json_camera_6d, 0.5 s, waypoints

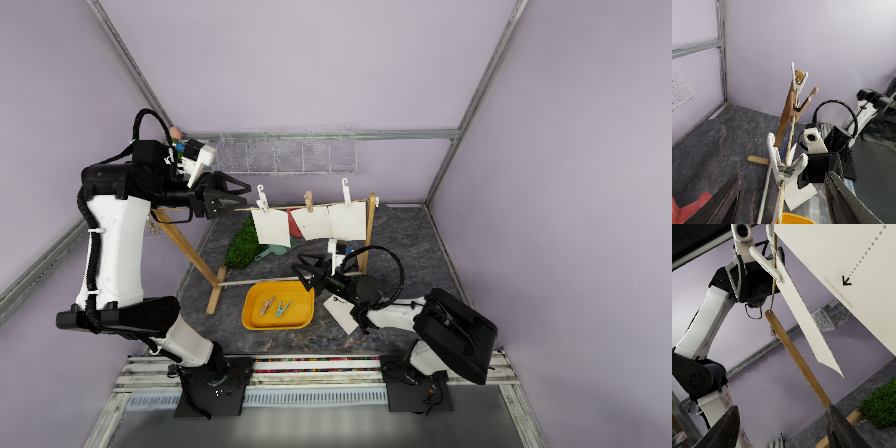R -101 103 546, -86 -51 -10, 5 -28 96, 62. L -217 -68 468, 98 -1 20, 17 60 -78, 58. Camera 792, 0 -64 -77
{"right": {"position": [-0.101, 0.103, 0.546], "rotation": [0.514, -0.814, -0.270, 0.054, -0.283, 0.958], "gripper": 0.062}, "left": {"position": [-0.217, -0.068, 0.468], "rotation": [0.116, -0.799, -0.590, 0.167, 0.602, -0.781], "gripper": 0.058}}

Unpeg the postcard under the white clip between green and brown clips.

{"right": {"position": [-0.101, 0.103, 0.545], "rotation": [0.513, -0.815, -0.269, 0.053, -0.283, 0.958], "gripper": 0.062}, "left": {"position": [-0.217, -0.067, 0.471], "rotation": [0.116, -0.807, -0.579, 0.166, 0.591, -0.790], "gripper": 0.060}}
